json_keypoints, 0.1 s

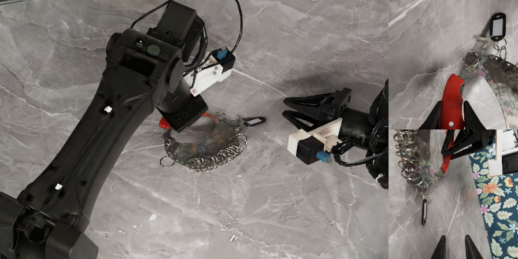R 358 -209 87, 60 71 -37, 61 -11 78, 22. L 397 -30 71, 1 -24 -97, -91 -41 10, 29. Camera 145 8 754, 30 -6 -95, -21 -98 0
{"right": {"points": [285.8, -294.1, 132.2, 345.2, -207.1, 70.9, 371.1, -211.7, 104.1]}, "left": {"points": [396.1, -1.4, 187.2, 374.6, -40.3, 73.0, 419.0, -20.2, 68.3]}}

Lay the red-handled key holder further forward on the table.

{"right": {"points": [272.7, -319.6, 140.8, 322.9, -227.6, 78.3, 351.3, -231.2, 111.2]}, "left": {"points": [418.3, 29.6, 178.7, 415.3, -22.8, 70.3, 434.2, -16.5, 68.6]}}
